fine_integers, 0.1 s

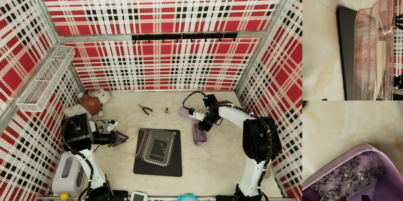R 378 -186 64, 12 18 -98, 81 -59 -1, 17. L 295 261 49, 21 -90 -39, -9 -41 91, 47. Camera -148 64 899, 66 5 -75, 5 -100 -3
37835,-18552,6372,-26907,-13695,-2967,1703,29523,26129,4891,19789,540,2709,4741

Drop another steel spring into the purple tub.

37777,-18449,6605,-26871,-13747,-2960,1726,29505,26113,4897,19775,561,2686,4786
